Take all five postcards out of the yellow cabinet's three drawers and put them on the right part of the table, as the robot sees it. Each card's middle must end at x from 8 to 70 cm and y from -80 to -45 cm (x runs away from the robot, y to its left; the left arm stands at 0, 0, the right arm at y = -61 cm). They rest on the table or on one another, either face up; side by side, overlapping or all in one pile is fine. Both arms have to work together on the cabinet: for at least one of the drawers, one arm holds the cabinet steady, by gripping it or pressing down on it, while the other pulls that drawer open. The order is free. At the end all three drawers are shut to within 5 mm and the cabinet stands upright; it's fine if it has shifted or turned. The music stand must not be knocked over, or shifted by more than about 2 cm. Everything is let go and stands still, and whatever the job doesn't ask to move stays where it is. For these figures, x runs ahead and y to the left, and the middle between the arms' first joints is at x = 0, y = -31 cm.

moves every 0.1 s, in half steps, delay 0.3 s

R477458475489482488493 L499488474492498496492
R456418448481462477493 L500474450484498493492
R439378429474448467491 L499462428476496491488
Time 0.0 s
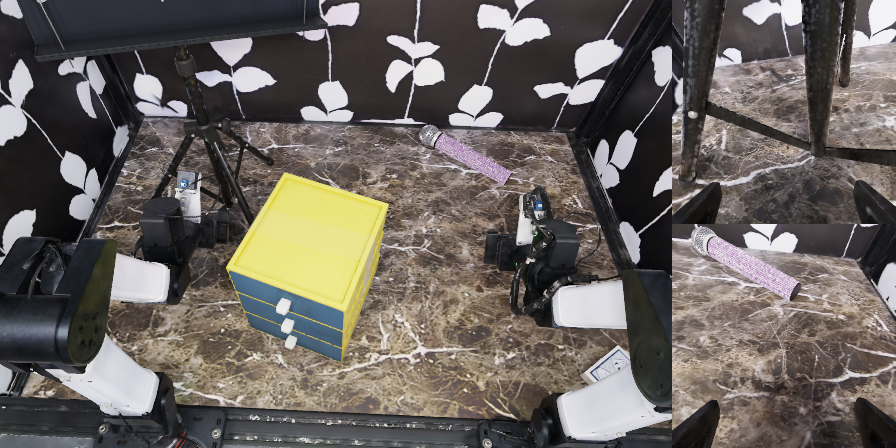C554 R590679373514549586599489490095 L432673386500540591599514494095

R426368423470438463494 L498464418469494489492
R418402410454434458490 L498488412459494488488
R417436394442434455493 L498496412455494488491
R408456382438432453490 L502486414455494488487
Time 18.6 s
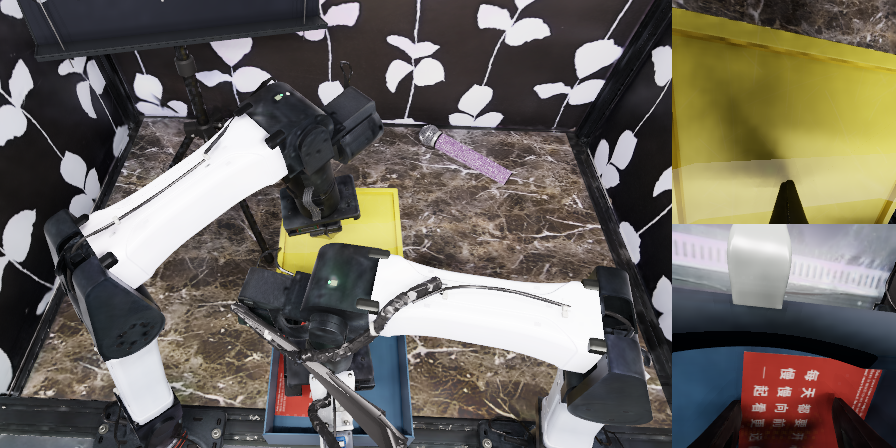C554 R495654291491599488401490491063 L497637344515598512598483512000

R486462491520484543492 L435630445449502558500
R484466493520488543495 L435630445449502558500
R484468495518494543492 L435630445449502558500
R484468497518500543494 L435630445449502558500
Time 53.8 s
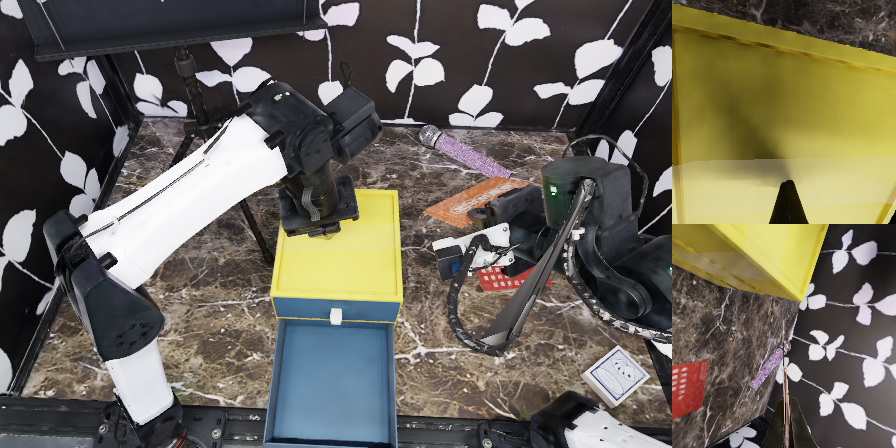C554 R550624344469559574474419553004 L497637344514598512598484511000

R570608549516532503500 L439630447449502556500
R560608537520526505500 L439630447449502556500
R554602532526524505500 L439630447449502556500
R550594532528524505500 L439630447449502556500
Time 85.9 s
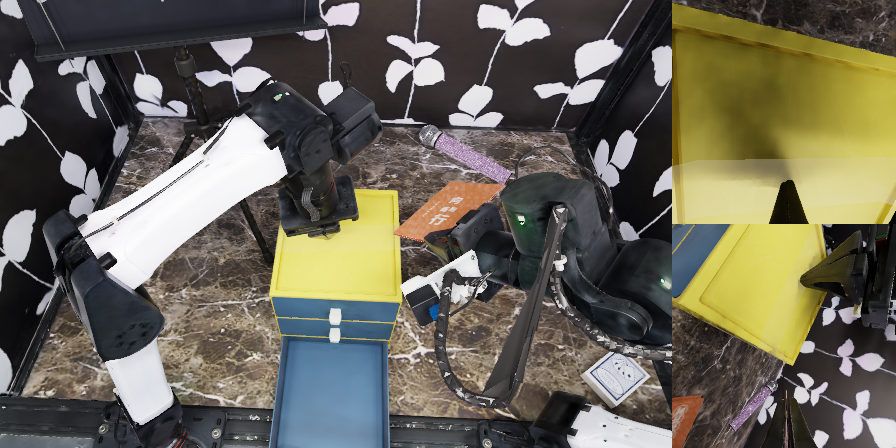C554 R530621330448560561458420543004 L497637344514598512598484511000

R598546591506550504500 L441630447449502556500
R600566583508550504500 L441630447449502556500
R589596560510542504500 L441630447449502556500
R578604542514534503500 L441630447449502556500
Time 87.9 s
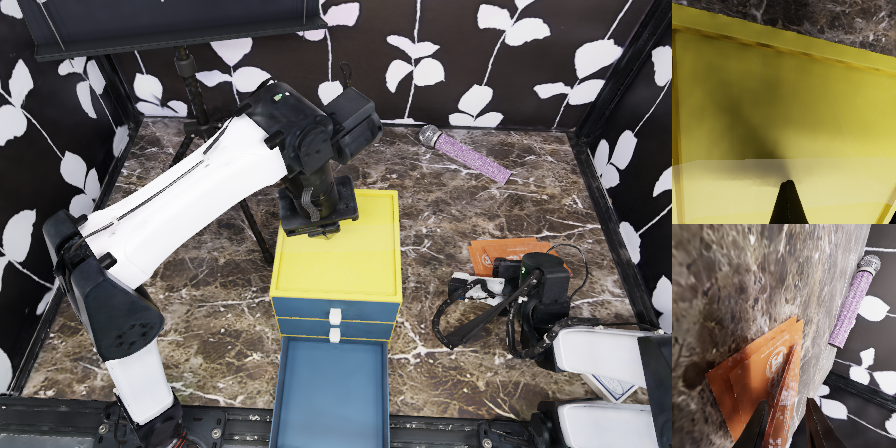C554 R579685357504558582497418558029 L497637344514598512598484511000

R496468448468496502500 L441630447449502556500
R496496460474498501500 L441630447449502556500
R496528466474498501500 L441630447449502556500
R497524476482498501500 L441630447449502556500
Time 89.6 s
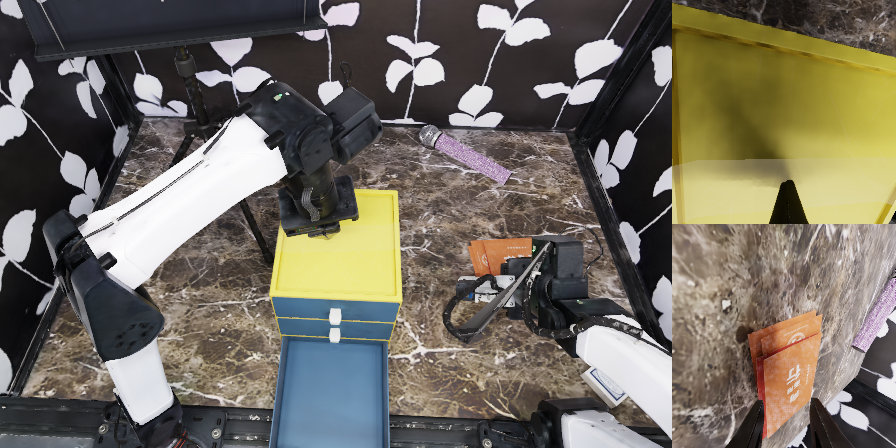C554 R579679348501575566497434575032 L497637344514598512598484511000

R437370477481448477491 L441630447449502556500
R436392465473446473494 L439630447449502556500
R423410446469444473491 L439630447449502556500
R411416428469442473494 L441630447449502556500
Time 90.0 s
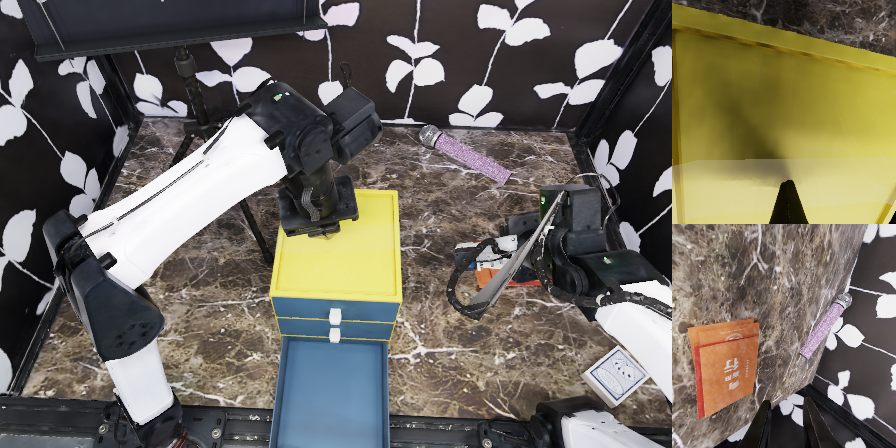C554 R571655354494571570482430569024 L497637344514598512598484511000

R397444401467446484500 L441630447449502556500
R394470383463452490500 L441630447449502556500
R396502369462460496500 L441630447449502556500
R394514365462466498500 L441630447449502556500
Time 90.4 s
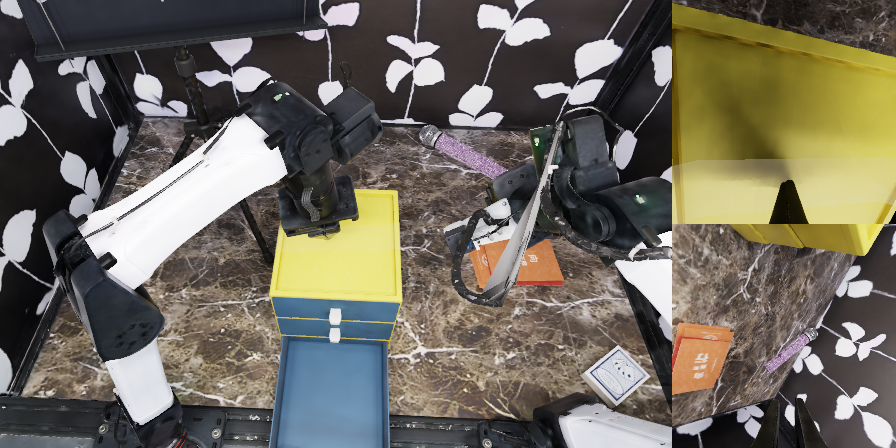C554 R554629351480576562454437562012 L497637344514598512598484511000

R394516367466472502500 L441630447449502556500
R394512373468476504500 L441630447449502556500
R402516374472476505500 L441630447449502556500
R410522372472476505500 L441630447449502556500
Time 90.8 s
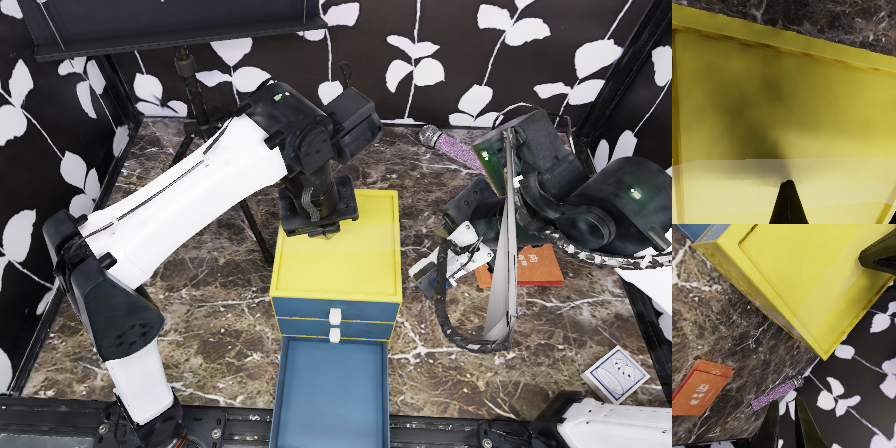C554 R536624335467583545438445556012 L497637344514598512598484511000

R436544365495478488500 L441630447449502556500
R455562362519480471500 L441630447449502556500
R484588367538484458500 L441630447449502556500
R507602388550492454500 L441630447449502556500
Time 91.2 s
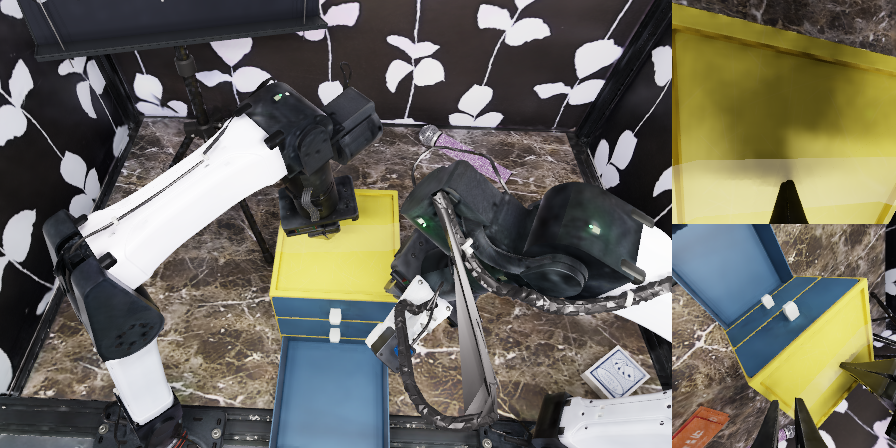C554 R516626311456587524427450547012 L497637344514598512598484511000

R524608405558496453495 L439630447449502556500
R528602409562496457495 L439630447449502556500
R524604419564494459495 L441630447449502556500
R521610427566490461495 L441630447449502556500
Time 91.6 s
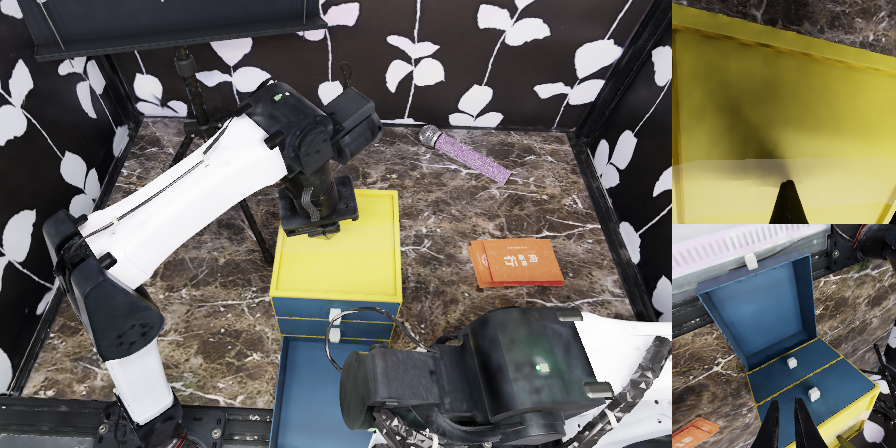C554 R509638282467590527411460524010 L497637344514598512598484511000

R508626462551496474500 L441630447449502556500
R500634490535500486500 L441630447449502556500
R487634523520504499500 L441630447449502556500
R472634533512502505500 L441630447449502556500
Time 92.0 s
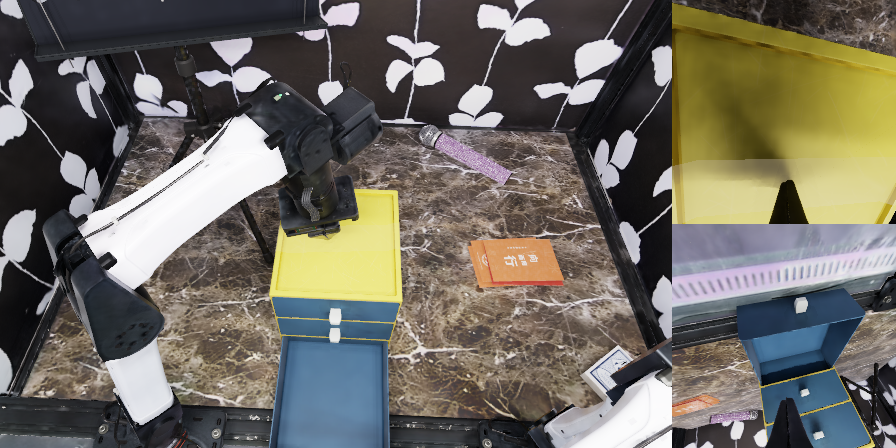C554 R510654264481587546403475507000 L497637344514598512598484511000

R474596553508502508504 L441630447449502556500
R481558569508498506500 L441630447449502556500
R490520589508494506500 L441630447449502556500
R495500602510492504500 L441630447449502556500
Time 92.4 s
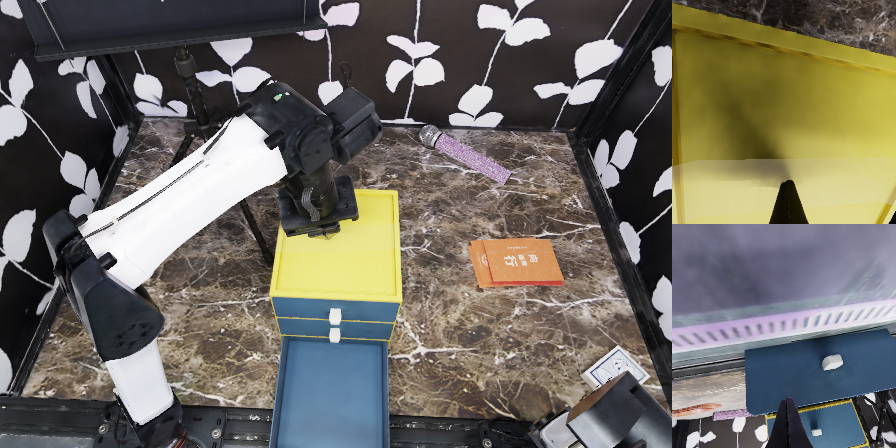C554 R509679264489582555402482506000 L497637344514598512598484511000

R501488614510490502500 L441630447449502556500
R502484620512488499500 L441630447449502556500
R506488626512488497500 L441630447449502556500
R508490626514486497500 L439630447449502556500
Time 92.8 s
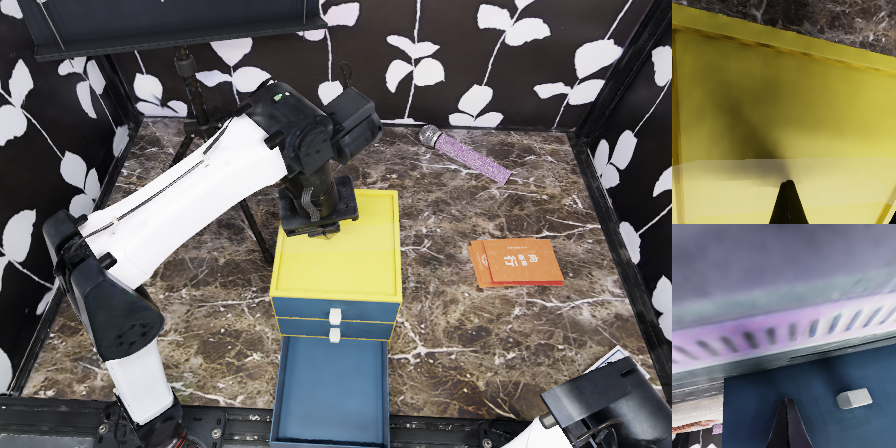C554 R508686276489583554402480510000 L497637344514598512598484511000

R508490624514486495500 L441630447449502556500
R508490620514486495500 L441630447449502556500
R507492600512486493500 L441630447449502556500
R506494578510486494500 L441630447449502556500
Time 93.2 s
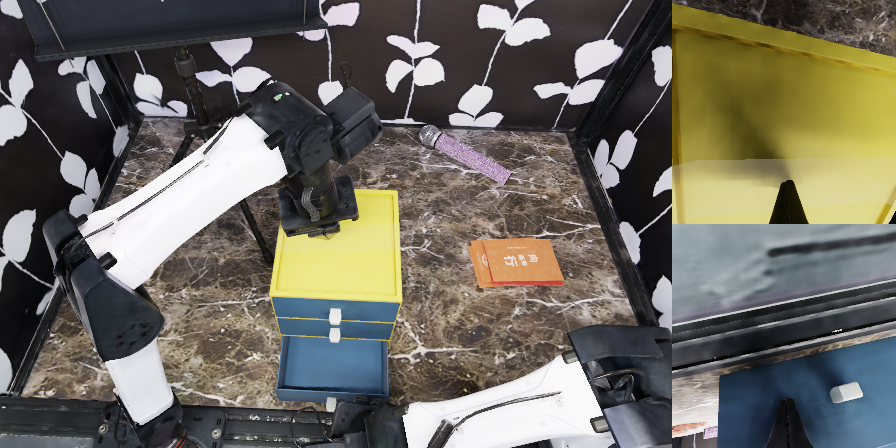C554 R508685295488583554403478511000 L497637344514598512598484511000

R505496556508486494500 L441630447449502556500
R506496548506488496500 L441630447449502556500
R509498532506490496500 L441630447449502556500
R511498518506492496500 L441630447449502556500
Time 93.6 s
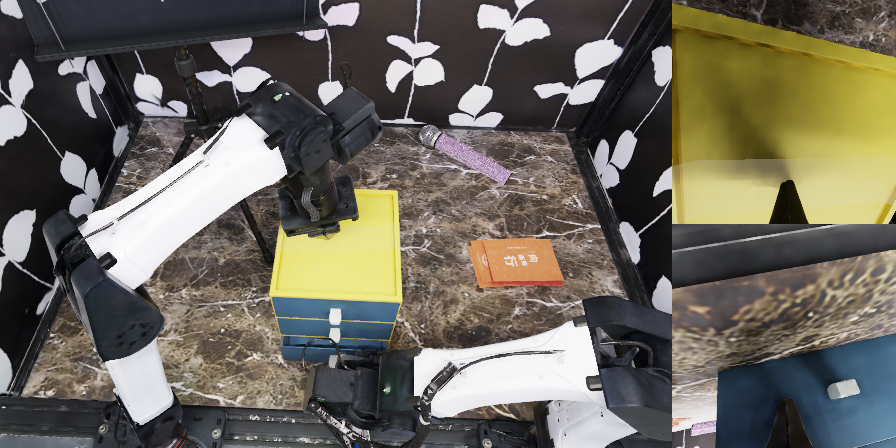C554 R509684311488582556403479509000 L497637344514598512598484511000

R510498510506494496500 L441630447449502556500
R512498507506496496500 L441630447449502556500
R514498509506498496500 L441630447449502556500
R514498509506498498500 L441630447449502556500
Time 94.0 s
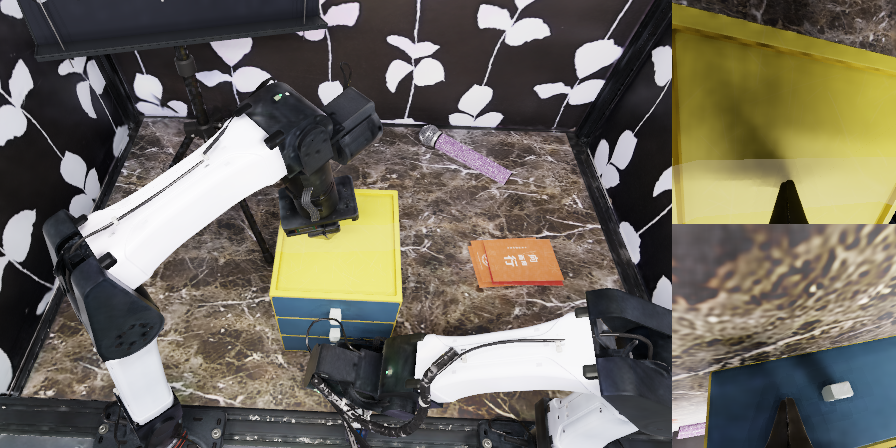C554 R508684315486582555402479506000 L497637344514598512598484511000

R514498507506500498500 L441630447449502556500
R514498507506500496500 L439630447449502556500
R512498507506502496500 L439630447449502556500
R512498507506502496500 L441630447449502556500
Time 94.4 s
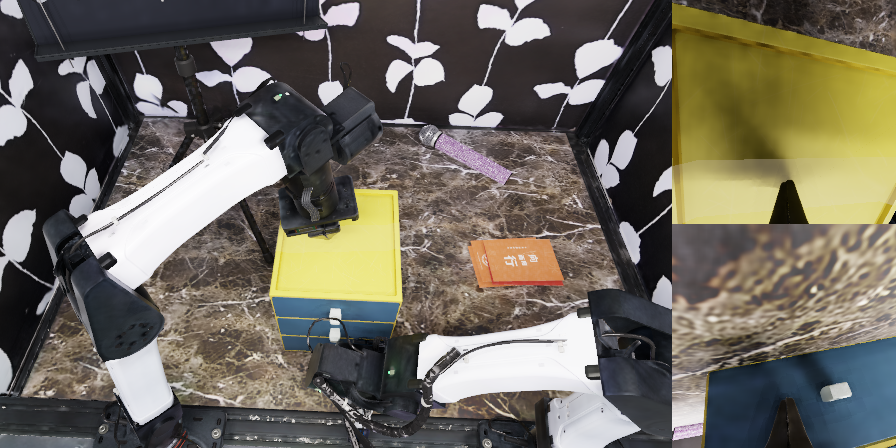C554 R508684315484582555402479503000 L497637344514598512598484511000

R510498508504504496500 L441630447449502556500
R510498508504504496500 L441630447449502556500
R510498508504502496500 L441630447449502556500
R503488478500502498514 L454600460462502542500
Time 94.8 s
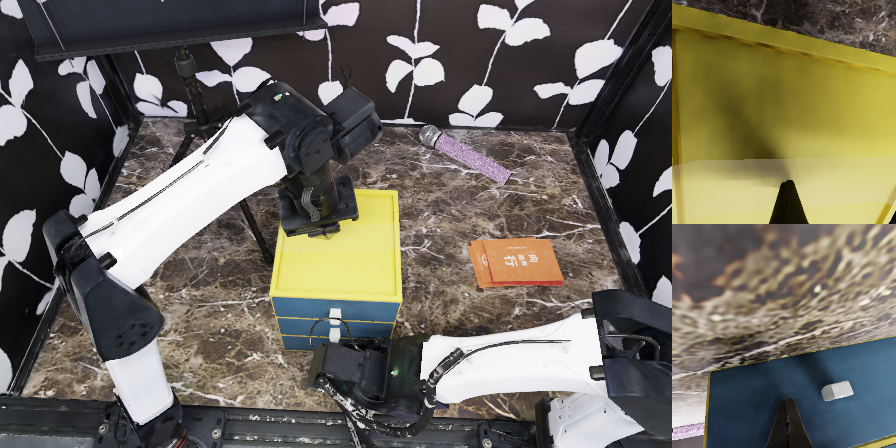C554 R508684315484582555402479503000 L497637344514598512598484511000

R498480448494500500509 L467570474475500529500
R489460426488498505517 L481542487487500515500
R470444409479496513510 L494514498498500502500
R460418416473496517523 L496490500504500496514
R465404428469496515517 L494462498510500490509
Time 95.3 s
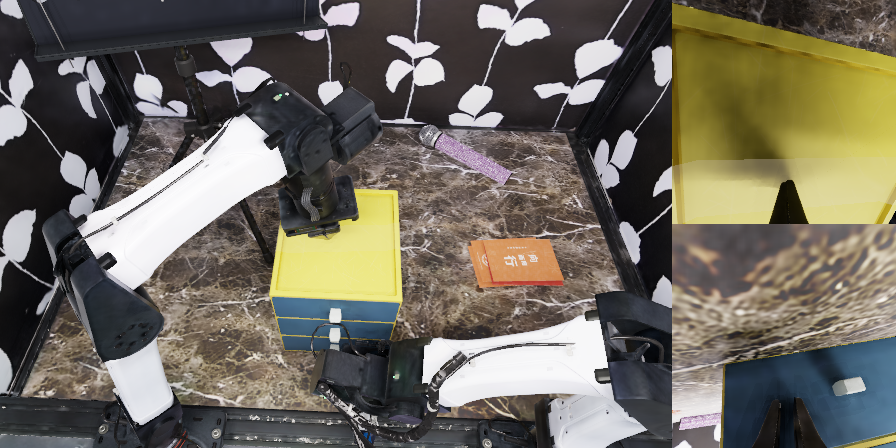C554 R511684314487581557402482504011 L497637344514598513598484511000

R473400435467494514525 L469438477515500483533
R477402435466492510517 L444416457519500477527
R481404431464490508525 L423402438525500473540
R481404429464488506517 L417406432525500473533
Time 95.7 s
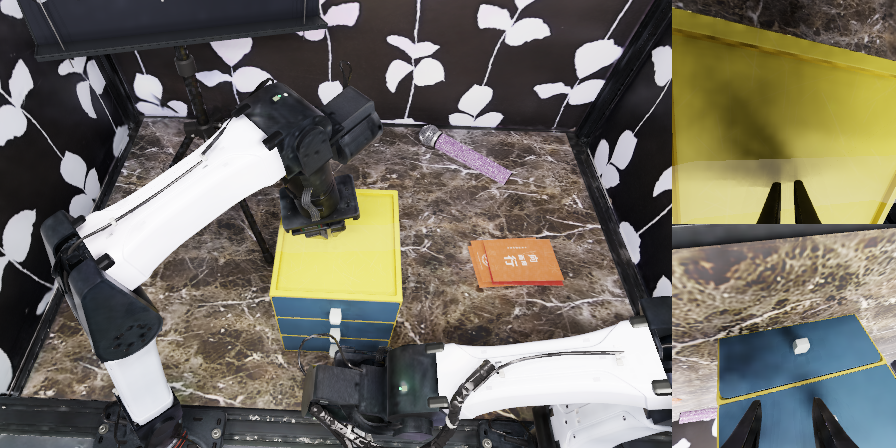C554 R506669306481581555403475503041 L497636344516598514598482511017

R487440437468490504508 L444446455515500483521
R493476444472490501500 L473480479506500494505
R498508450476490497500 L496506498
R492512454478492499500 L502514502
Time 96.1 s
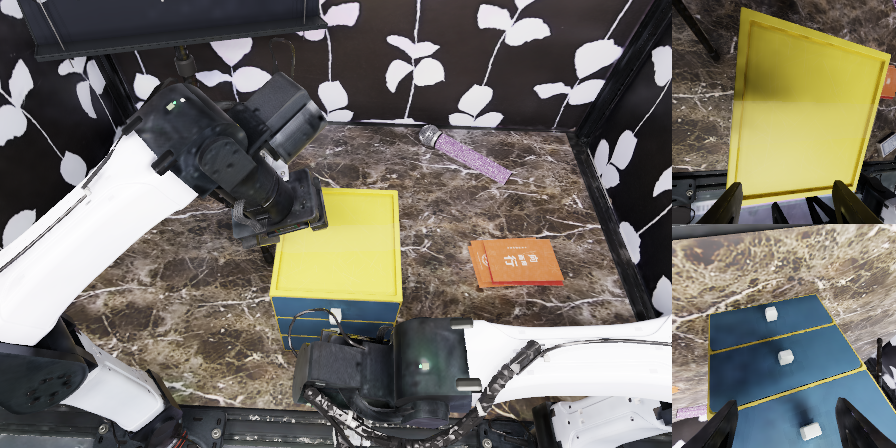C554 R503651303476584549405470504070 L486621334529592526594468508068

R486508457480492503500 L500510502
R482506457480492505500 L498506500
R480504463482492507500
R483502473484496505500
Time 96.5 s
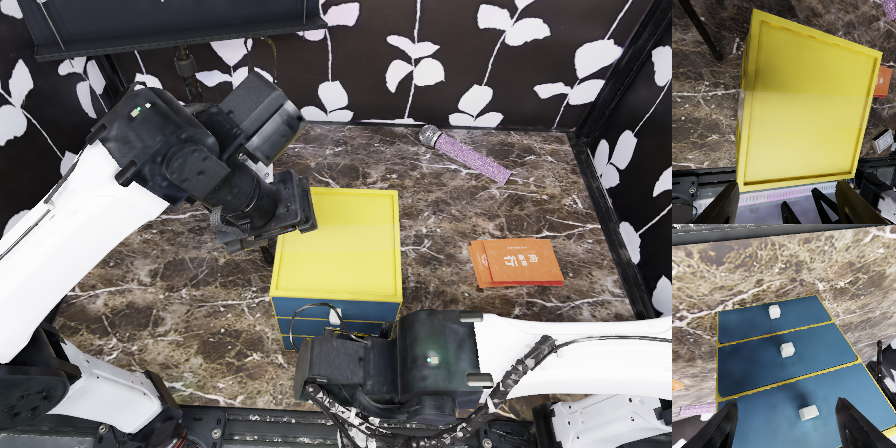C554 R504649302478586547404473504070 L484620333530592527594467508070

R487502483488498505500
R489502488494498502500 L500496502
R496506494 L500496502
R496504498 L500494502
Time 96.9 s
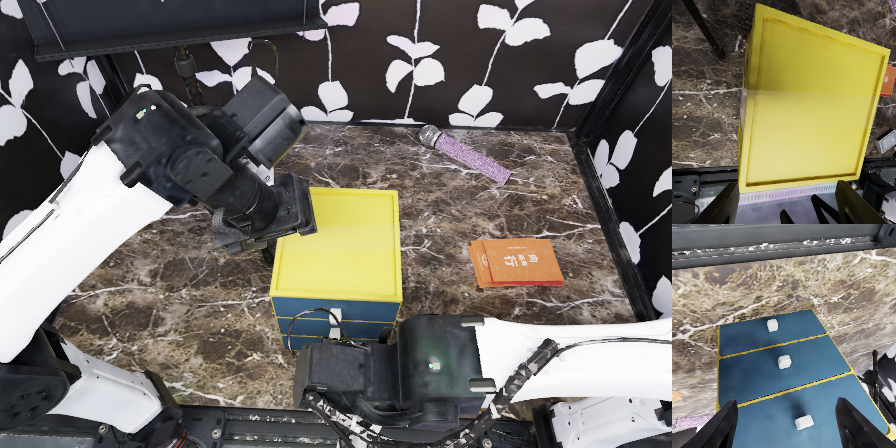C554 R503649298475588541404471504070 L484621332529592526594468508070

R498502502 L500494500
hold
hold
hold
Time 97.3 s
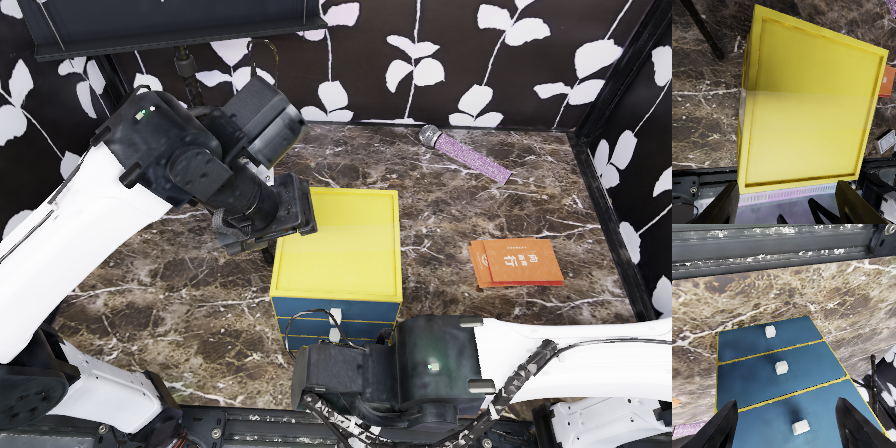C554 R502649296475589538404471504070 L484621333530592526594467508070

hold
hold
hold
hold
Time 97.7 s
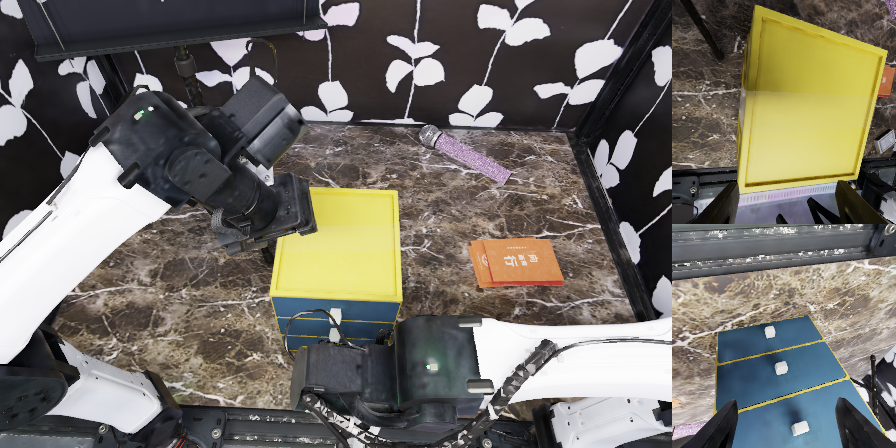C554 R502650296475589538404471504070 L484620333530592526594467508070

hold
hold
hold
hold
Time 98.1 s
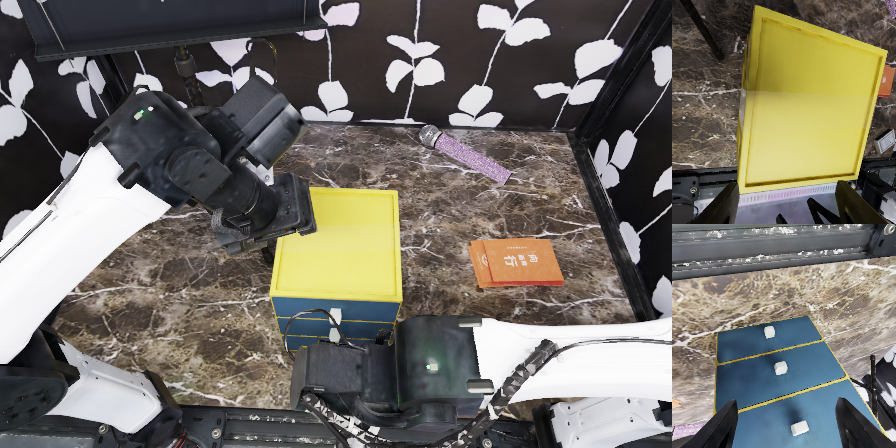C554 R502650296475589538404471504070 L484620333530592526594467508070

hold
hold
hold
hold
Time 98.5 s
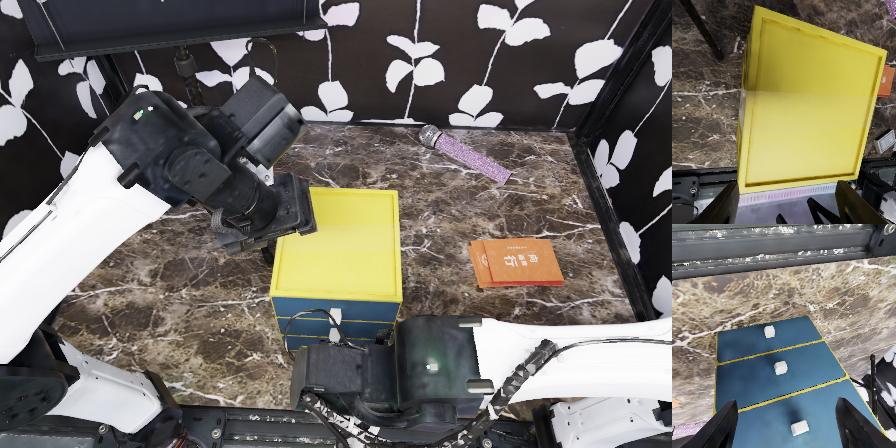C554 R502650296475589538404471504070 L484620333530592527594467508070

done
